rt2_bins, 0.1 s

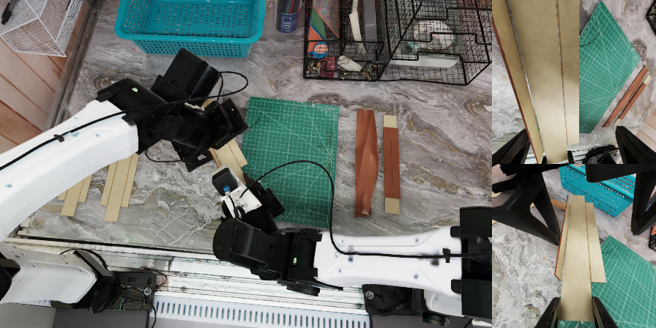R 195 36 107, 83 33 -44, 47 -85 25, 29. L 271 62 133, 20 -40 -90, 43 -79 44, 86. Camera -1 -3 721, 36 4 -93, 2 -100 -4

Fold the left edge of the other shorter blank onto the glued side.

0 128 128 128 117 122 128 255 128 127 126 136 133 128 1
